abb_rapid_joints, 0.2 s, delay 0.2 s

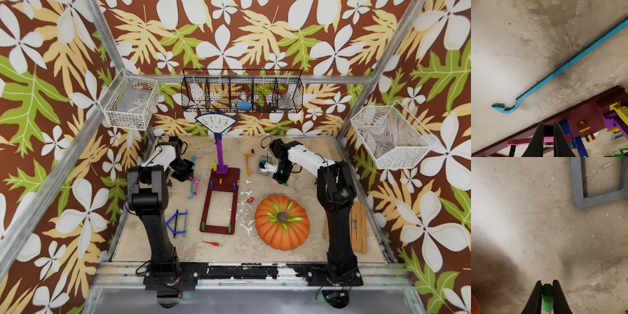R joints 22 127 101 -64 4 -39, 398 -159 47, 0 -6 -100, 87 -49 3, 11. L joints 3 116 89 -58 16 -55, 399 283 70, 7 -26 -96, 84 -51 19, 10. Camera -118 66 881, 63 0 -78, 0 -100 0
T_ROB_R: MoveAbsJ [21.6,126.6,100.6,-64.1,3.7,-39.3], vmax, fine, tool0;
T_ROB_R: g_MoveTo 11.0;
T_ROB_L: MoveAbsJ [3.4,116.5,88.5,-58.0,15.6,-55.3], vmax, fine, tool0;
T_ROB_L: g_MoveTo 10.0;

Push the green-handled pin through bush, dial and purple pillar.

T_ROB_R: MoveAbsJ [27.0,113.7,87.2,-49.9,3.0,-45.6], vmax, fine, tool0;
T_ROB_R: g_MoveTo 0.0;
T_ROB_L: MoveAbsJ [-2.2,101.1,82.0,-48.7,9.8,-49.1], vmax, fine, tool0;
T_ROB_L: g_MoveTo 0.0;
